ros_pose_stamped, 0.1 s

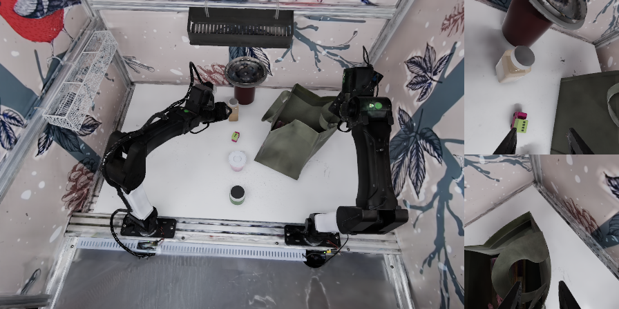R 326 -359 347, 61 -34 -71, -57 -81 -10, 36. L 430 44 181, 59 -53 -61, -15 -81 56, 49. Camera -190 -19 944, 49 3 -87, 5 -100 0
right_pose: {position: {x: 0.3260, y: -0.3588, z: 0.3466}, orientation: {x: 0.876, y: -0.299, z: 0.373, w: 0.068}}
right_gripper: {position: 0.0365}
left_pose: {position: {x: 0.4305, y: 0.0444, z: 0.1815}, orientation: {x: 0.897, y: 0.024, z: 0.321, w: 0.303}}
left_gripper: {position: 0.0491}

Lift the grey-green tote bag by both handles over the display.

right_pose: {position: {x: 0.3258, y: -0.3493, z: 0.3481}, orientation: {x: 0.889, y: -0.292, z: 0.341, w: 0.091}}
right_gripper: {position: 0.0363}
left_pose: {position: {x: 0.4289, y: 0.0096, z: 0.1883}, orientation: {x: 0.897, y: 0.021, z: 0.275, w: 0.346}}
left_gripper: {position: 0.0478}
